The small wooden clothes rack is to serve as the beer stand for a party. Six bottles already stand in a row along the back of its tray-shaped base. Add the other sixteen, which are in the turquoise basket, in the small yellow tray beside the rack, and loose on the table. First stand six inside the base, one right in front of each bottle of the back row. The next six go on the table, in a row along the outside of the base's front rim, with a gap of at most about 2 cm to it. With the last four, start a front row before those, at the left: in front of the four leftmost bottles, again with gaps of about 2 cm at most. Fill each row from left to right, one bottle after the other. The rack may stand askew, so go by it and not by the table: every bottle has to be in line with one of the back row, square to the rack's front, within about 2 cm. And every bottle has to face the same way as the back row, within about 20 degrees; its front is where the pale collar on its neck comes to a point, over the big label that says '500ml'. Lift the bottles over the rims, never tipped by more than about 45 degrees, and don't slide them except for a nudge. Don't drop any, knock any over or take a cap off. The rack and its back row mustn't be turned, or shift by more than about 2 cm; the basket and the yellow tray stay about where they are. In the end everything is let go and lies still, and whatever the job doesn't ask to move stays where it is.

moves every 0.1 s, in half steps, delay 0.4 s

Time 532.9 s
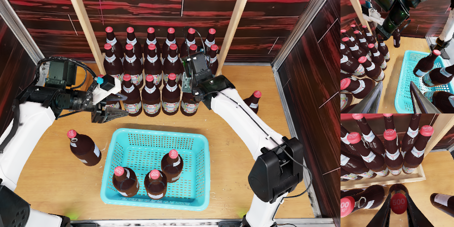C562 R528664375504571570600501493029 L471649336588544516518500402055

R502510489
R503510490
R504510489
R504510489
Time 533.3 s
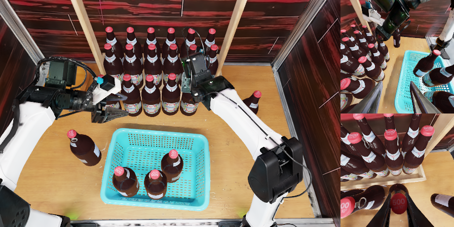C562 R527664375504571571600501493029 L471649336588544516518500402055

R503510490494498499490
R503510490494498499490
R503510490494498499490
R501510492494498499529
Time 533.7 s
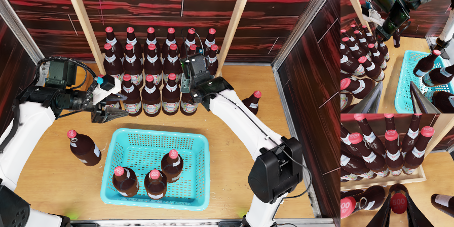C562 R527664375505570571600500493029 L471649336588544516518500402055

R501510492493498498529
R501510492493498498525
R503530490488498494500
R501548492484498492500
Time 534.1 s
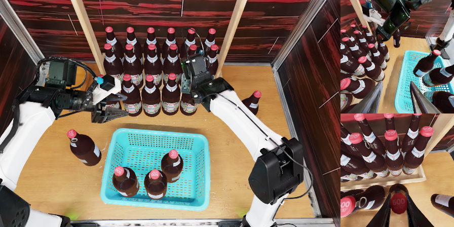C562 R527664375505569572600500493030 L471649336588544516518500402055

R501550492484498492500
R499534488485498493500
R498516487488498494500
R497480475494498495500
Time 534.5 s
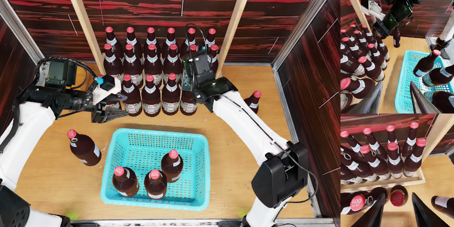C562 R527659375503566575600503493056 L471649336588544516518500402055

R493448468
R492432459500494497500
R496420454503492498500
R500422453504482499500
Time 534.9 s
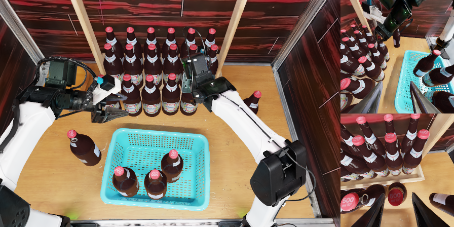C562 R528662373505569572600500493056 L471649336588544516518500402055

R498432454504472499500
R485450449502460499500
R474468442498450497500
R463488433496444495500
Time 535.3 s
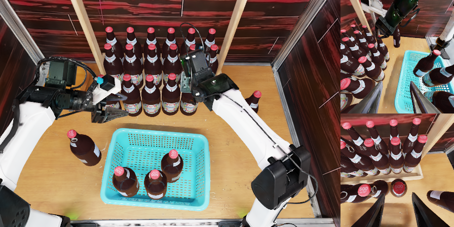C562 R526655369503570571600500496056 L471649336588544516518500402055

R456498430496440495500
R451502427498438497500
R444500427499438498500
R437498425502436499500
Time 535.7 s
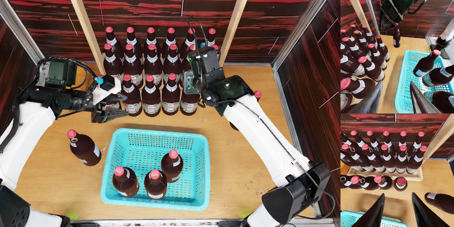C562 R524646363492568573599500510056 L471649336588544516518500402055

R435498426503436500500
R436500423503436500500
R437500425504436502500
R437500422504436502500
